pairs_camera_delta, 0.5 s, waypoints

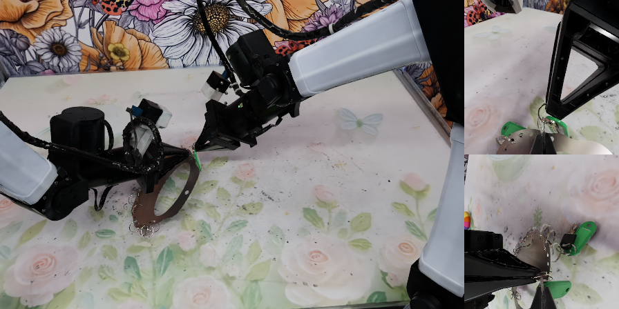R -57 -17 620, -71 43 56, 67 19 71, 1. L -96 1 627, 80 -16 58, 56 55 -62, 2. Camera 512, -2 -71 -71

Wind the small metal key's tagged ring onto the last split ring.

R: position x=+11 y=+7 z=+11 rotation rx=-1.2 ry=+2.6 rz=+4.4 grip=-1 | L: position x=-3 y=-1 z=+0 rotation rx=+0.5 ry=-0.5 rz=-0.4 grip=-2
